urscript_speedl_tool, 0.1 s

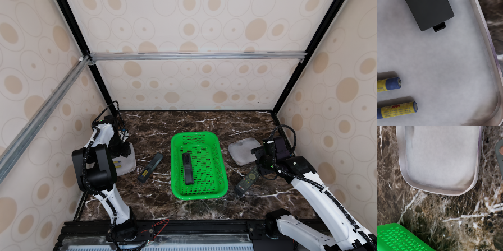R 315 690 386, -4 81 58, 30 57 -77, 72. L -341 787 461, -1 100 3, 100 1 -8, 39. Camera 881, 1 76 65, 100 -1 0

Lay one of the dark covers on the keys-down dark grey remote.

speedl(in_tool([0.000, 0.000, 0.000, 0.00, 0.00, 0.00]), a=5) # right
rq_move(58) # right
speedl(in_tool([0.081, -0.119, -0.011, -0.03, 0.04, -0.49]), a=5) # left
rq_move(146) # left
